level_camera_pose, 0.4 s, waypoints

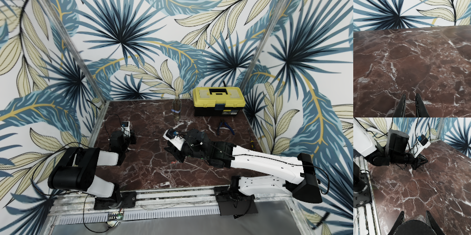R -38 561 283, -80 47 36, 41 0 91, 27. L -287 727 473, 6 40 92, 100 -1 -6, 13. Camera 813, 0 78 63, 100 0 0
R490640321420547536541500591027 L428682368506540592600499494013

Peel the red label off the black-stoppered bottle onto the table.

R487628336415536538540498592000 L438678366520533592598500478013
